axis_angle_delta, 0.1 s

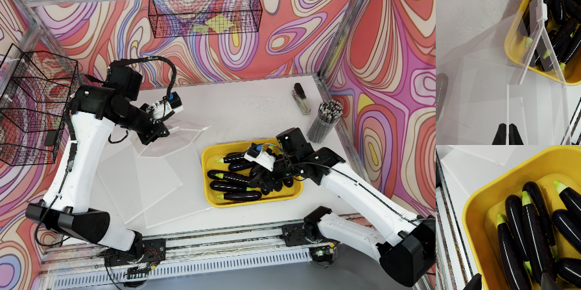R 166 -115 152, 12 69 -72, 87 -42 -25, 51. L 279 145 293, 19 -43 -88, -91 -42 1, 1. Camera -114 14 865, 50 -3 -86, -10 -99 -3

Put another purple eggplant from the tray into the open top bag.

right position: 1.6 -1.3 -4.0; rotation: -0.24 -0.79 0.56 13.2; gripper: 5.2
left gripper: 0.0
